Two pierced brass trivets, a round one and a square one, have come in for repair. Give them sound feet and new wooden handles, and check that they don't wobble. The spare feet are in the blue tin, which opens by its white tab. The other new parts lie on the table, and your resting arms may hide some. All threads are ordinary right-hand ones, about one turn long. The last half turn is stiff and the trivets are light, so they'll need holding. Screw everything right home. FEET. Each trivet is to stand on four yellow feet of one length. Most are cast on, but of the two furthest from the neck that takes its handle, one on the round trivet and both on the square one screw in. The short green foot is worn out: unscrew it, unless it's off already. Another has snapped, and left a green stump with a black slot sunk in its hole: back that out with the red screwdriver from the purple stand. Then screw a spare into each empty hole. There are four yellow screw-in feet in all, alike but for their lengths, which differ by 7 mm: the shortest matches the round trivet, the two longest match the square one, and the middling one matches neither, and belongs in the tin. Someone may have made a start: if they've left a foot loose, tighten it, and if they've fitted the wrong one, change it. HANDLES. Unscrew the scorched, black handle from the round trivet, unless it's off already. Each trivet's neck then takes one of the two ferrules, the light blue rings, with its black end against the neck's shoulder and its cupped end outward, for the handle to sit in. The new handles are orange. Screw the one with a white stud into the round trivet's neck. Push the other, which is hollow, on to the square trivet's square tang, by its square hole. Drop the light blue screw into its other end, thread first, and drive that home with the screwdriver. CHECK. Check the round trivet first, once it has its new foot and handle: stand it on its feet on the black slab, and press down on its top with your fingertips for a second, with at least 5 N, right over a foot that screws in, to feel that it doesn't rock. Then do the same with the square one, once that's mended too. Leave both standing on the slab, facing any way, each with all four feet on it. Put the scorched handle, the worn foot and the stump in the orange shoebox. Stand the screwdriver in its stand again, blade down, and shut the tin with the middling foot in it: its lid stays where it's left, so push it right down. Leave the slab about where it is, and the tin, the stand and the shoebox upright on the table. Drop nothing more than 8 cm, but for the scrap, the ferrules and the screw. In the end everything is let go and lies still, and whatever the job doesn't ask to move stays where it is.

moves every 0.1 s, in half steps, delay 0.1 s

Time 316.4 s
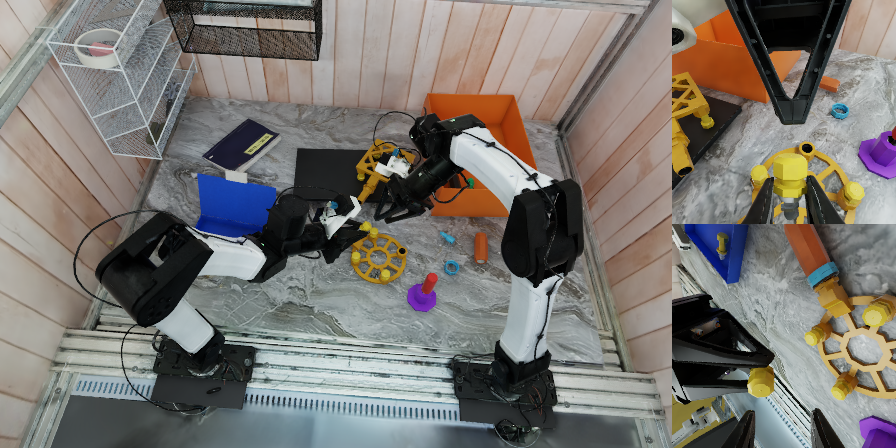C559 R527687367437572473569569522036 L519692365590528534535498406018

R490470493503500509500 L502492501
R492474493504498507500
R493482494
R495494496
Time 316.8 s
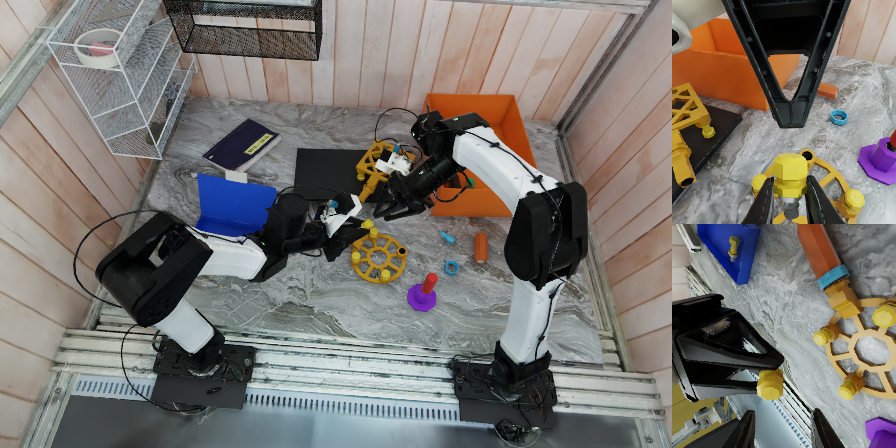C559 R526684367434571474567571524036 L519691365590527533535499406018

hold
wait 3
R496504501
R492506500
R487508500
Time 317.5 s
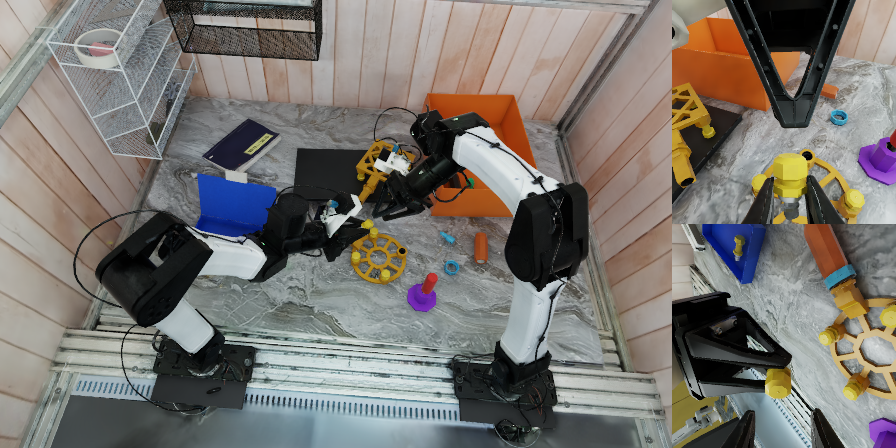C559 R525683366434570474566571524036 L519691365590527533535499406018

R485510502499502498500
R483514501
R485518502
R487524502
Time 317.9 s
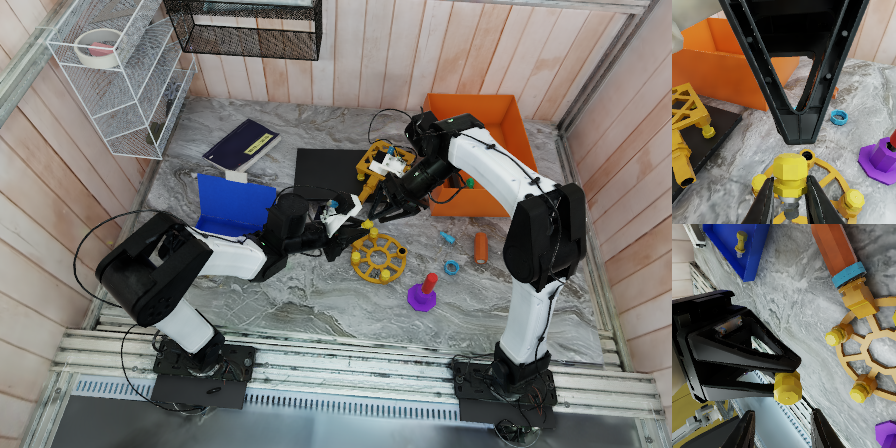C559 R523683365434570473566571524036 L519691365590527533535499406018

R489526501
R493524502
R491522502
R491522502
